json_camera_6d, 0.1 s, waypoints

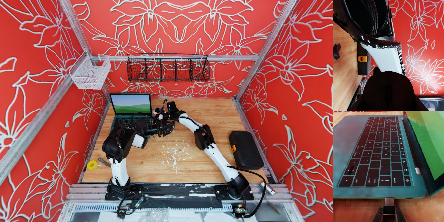R -91 71 1064, -90 27 34, 1 -77 64, 14. L 28 98 840, 98 -16 8, -6 -69 -72, 58. Camera 870, 0 -65 -76
{"right": {"position": [-0.091, 0.071, 1.064], "rotation": [-0.433, -0.581, -0.689, 0.011, -0.768, 0.641], "gripper": 0.014}, "left": {"position": [0.028, 0.098, 0.840], "rotation": [-0.169, -0.703, 0.691, -0.055, -0.693, -0.719], "gripper": 0.058}}

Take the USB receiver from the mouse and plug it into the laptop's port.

{"right": {"position": [-0.095, 0.073, 1.065], "rotation": [-0.428, -0.590, -0.684, 0.014, -0.761, 0.648], "gripper": 0.008}, "left": {"position": [0.029, 0.098, 0.839], "rotation": [-0.169, -0.702, 0.692, -0.053, -0.694, -0.718], "gripper": 0.017}}
